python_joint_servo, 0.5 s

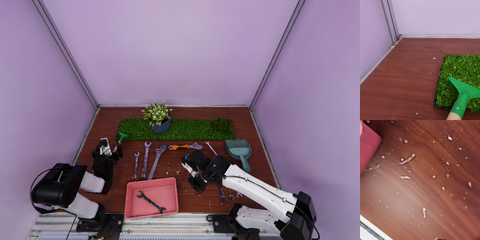R joints 51 66 54 -63 0 10, 140 -131 135, 16 18 -97, 66 -75 -3, 26. L joints -6 90 8 74 -22 4, 344 335 115, 95 28 -14, 27 -96 -12, 93. Camera -132 -65 886, 65 1 -76, 1 -100 -1
right.servo_j([0.893, 1.145, 0.943, -1.106, 0.001, 0.181])
right.gripper.move(0.026)
left.servo_j([-0.097, 1.569, 0.137, 1.290, -0.377, 0.075])
left.gripper.move(0.093)

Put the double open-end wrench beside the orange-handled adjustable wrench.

right.servo_j([1.134, 1.352, 1.113, -1.090, 0.034, 0.311])
